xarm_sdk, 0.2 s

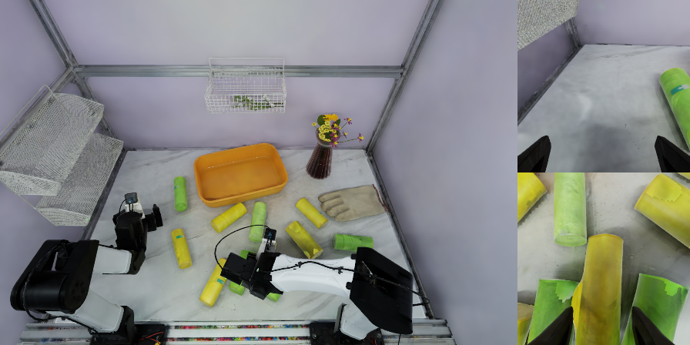R 192 -80 71, 58 -8 -81, -22 -98 -5, 54. L 375 346 87, 89 28 -36, 27 -96 -10, 94. Camera -114 -58 883, 63 -1 -77, -1 -100 0
right.set_servo_cartesian([191.5, -80.0, 71.1, -176.2, -35.4, -14.6])
right.set_gripper_position(488)
left.set_servo_cartesian([375.0, 346.3, 87.3, -165.1, -68.0, 1.6])
left.set_gripper_position(850)

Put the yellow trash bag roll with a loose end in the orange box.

right.set_servo_cartesian([201.1, -78.0, 48.5, -178.9, -34.8, -16.1])
right.set_gripper_position(485)
